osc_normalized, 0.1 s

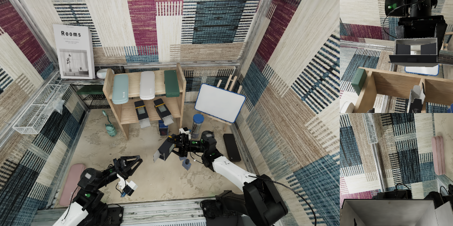R 255 -51 252, 17 99 -2, -18 1 -98, 61. L 171 95 281, 40 -91 12, -1 -14 -99, 31. Camera -83 -31 900, 64 -4 -77, -6 -100 0

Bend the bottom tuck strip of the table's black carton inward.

[-0.001, 0.002, 0.004, 0.003, -0.003, 0.003, -0.26, 0.000, 0.000, 0.002, 0.000, 0.000, 0.000, 0.33]
